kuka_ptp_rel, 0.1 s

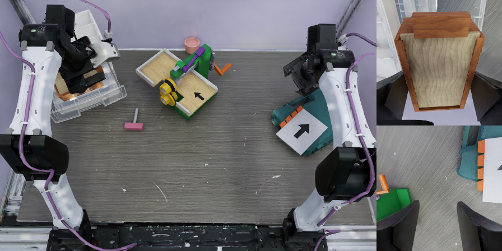R joints -2 97 98 -58 10 54, 414 -321 237, 53 -19 -82, -75 -56 -35, 50. L joints -2 109 123 -82 4 65, 409 311 265, 37 -10 -92, -86 -41 -30, 77. Camera -153 4 980, 49 -1 -87, -1 -100 0

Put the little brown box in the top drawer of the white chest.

L: PTP_REL {A1 0.02, A2 -0.05, A3 -0.25, A4 0.12, A5 0.00, A6 0.01}
L: GRIP(63.8)
